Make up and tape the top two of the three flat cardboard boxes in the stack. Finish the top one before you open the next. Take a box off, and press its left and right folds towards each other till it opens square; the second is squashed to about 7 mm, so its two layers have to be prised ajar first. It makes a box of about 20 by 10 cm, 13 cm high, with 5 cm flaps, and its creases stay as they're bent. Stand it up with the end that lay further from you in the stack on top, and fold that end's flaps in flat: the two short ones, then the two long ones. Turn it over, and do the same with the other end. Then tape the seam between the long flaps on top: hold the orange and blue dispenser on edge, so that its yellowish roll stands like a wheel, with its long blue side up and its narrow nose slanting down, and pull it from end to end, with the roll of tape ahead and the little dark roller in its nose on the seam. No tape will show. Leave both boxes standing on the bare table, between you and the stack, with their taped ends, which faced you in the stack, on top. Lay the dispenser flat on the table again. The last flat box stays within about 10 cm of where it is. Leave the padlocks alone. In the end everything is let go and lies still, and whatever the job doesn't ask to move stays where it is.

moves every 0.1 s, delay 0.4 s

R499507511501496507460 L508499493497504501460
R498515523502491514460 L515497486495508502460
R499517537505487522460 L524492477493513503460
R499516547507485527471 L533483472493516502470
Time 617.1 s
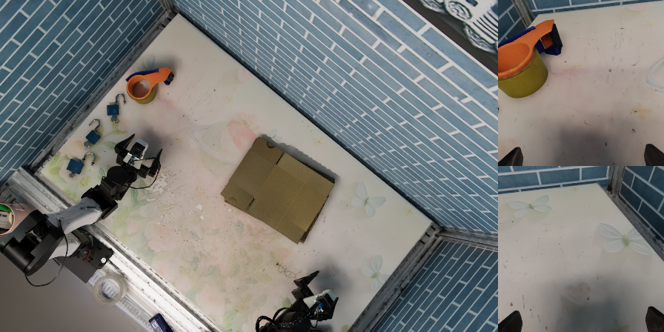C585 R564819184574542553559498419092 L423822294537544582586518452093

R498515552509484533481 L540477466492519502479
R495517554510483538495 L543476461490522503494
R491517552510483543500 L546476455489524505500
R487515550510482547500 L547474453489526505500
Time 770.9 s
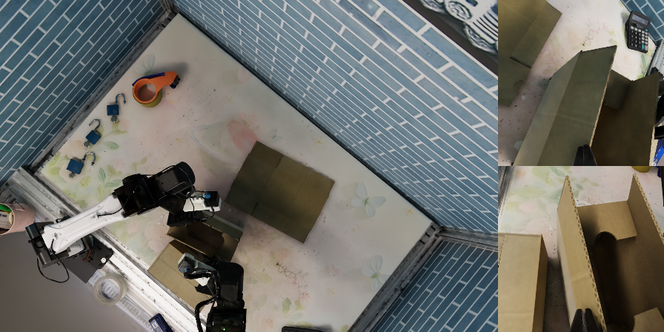C585 R473785212454573551559483579000 L473782235556571457492453412000

R501488493501497502500 L493504504501501503500
R504467488501498504500 L489483506498500501500
R507451483501498506500 L485465506495500501500
R512458482495507520500 L482470512483489502500
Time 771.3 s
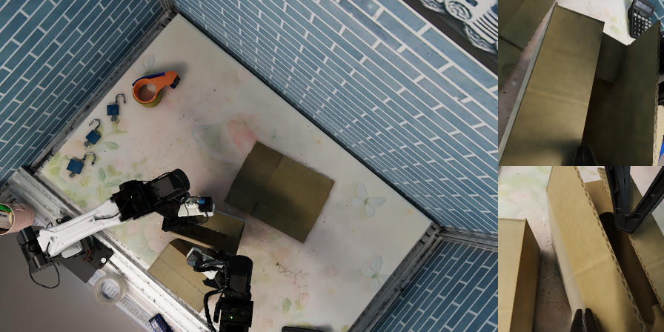C585 R476792213454573550559484579000 L468789231555571456494451413000

R515476479488515534500 L478484511471480505500
R518499478479520544500 L472502509463474510500
R519509481475522548500 L471509509459473513500
R518504483476522549500 L475506510459472512500
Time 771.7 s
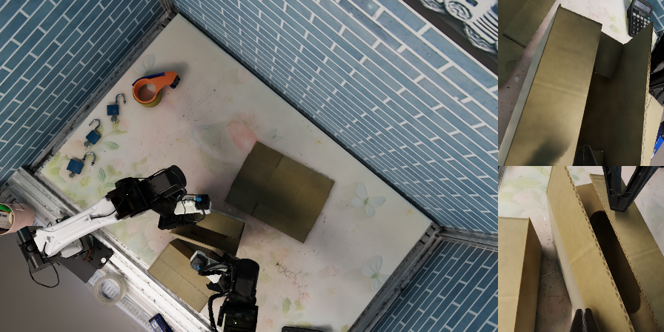C585 R480785211452572551560485578000 L466784234555571456495450413000

R519500485478522549500 L476502511460472510500
R520499490481523548500 L479503512461472509500
R521499495482523547500 L483505513462472508500
R518507504481522546500 L493514513463474508500
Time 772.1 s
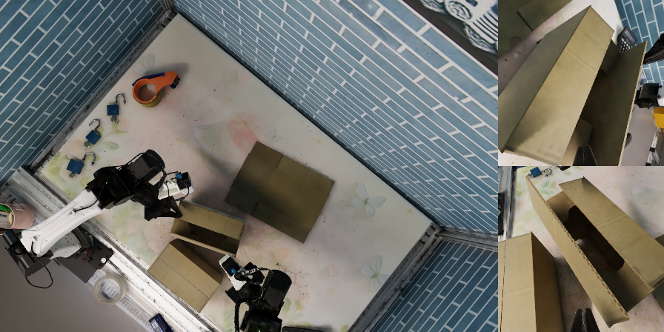C585 R490784206442561554577519561000 L456783239563562452521428434000

R516512511480521545500 L500522513465477508500
R509518514479519545500 L507527510466479508500
R507521514477517546500 L509528508467480508500
R504521512477515546500 L508529505466481508540
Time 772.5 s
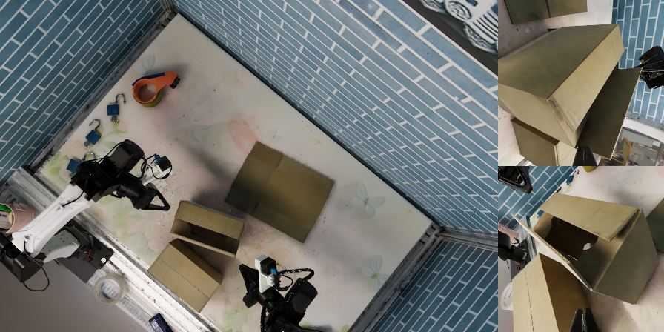C585 R500786203436546561573560532000 L448784244572552454543415471000

R504521510476513546500 L507528504466482507540
R501520505476511545500 L504526502466483507540
R499519502476510545500 L502526500467484507521
R496517499477507541500 L500524498469485507514
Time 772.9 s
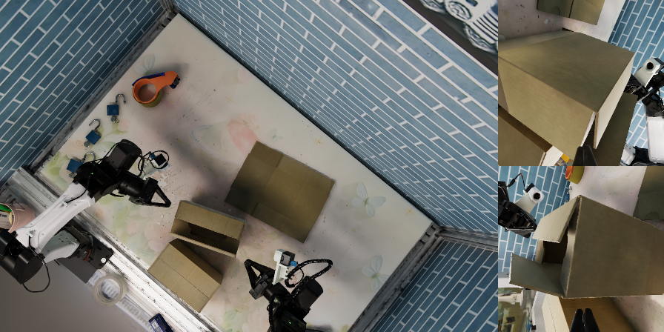C585 R503795206433535566546589500000 L448793245577546456554416509007

R494515497479505538500 L498524496471487507500
R496509498484503529500 L497520496476489506500
R496506496487502523500 L497516497481491504500
R498501498492501516500 L499509499486494503500
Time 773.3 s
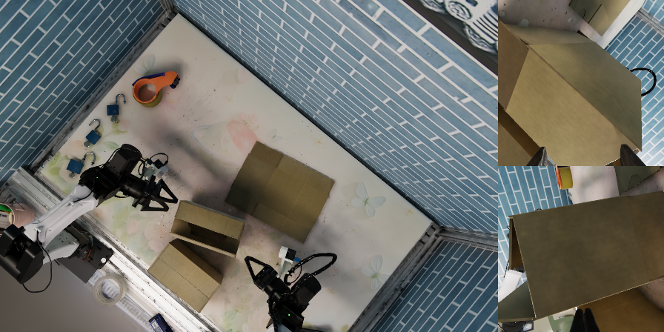C585 R502804206430524567504595470000 L448803245581540457557429542057

R498501498494501512500 L500504501489496502500
R498502498496500509500 L500502501492498501500
R499501498498500506500 L499503499494499501500
R499500498499499505500 L499503498495500500500
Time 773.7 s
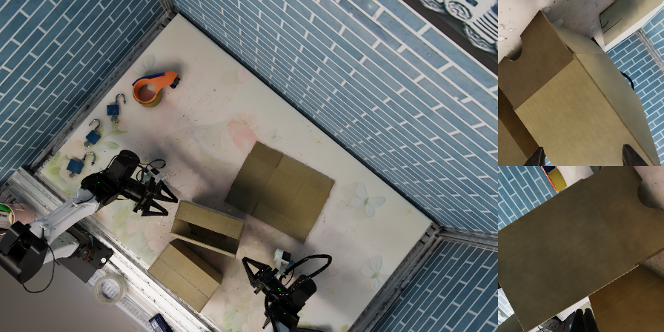C585 R501809205429518568477586453000 L446809243583537459555444561059

R499500498500499504500 L499504498495500500500
R499500498500498504500 L498504498495500500500
R499500498500498504500 L498504498495500501500
R499500498500498503500 L498505497495500501500
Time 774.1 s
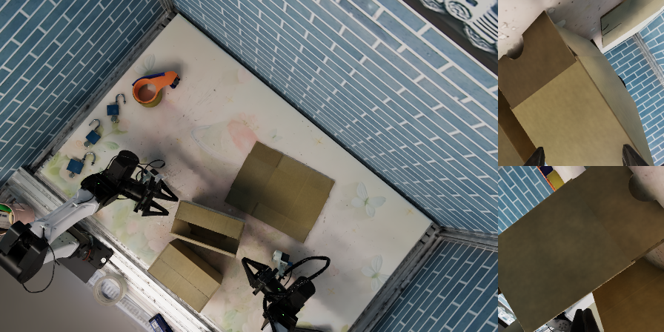C585 R500810205429517568471582450000 L447809243584537460554446565059

L498505497495500501500
R500498500 L498505497496500501500
R501497501 L499504499
R501498502 L500503500
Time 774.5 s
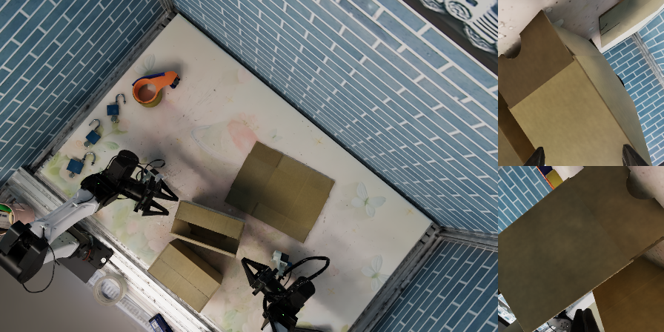C585 R500810204428516568470581449000 L447809244584536460554446565059

L500502500
hold
hold
hold
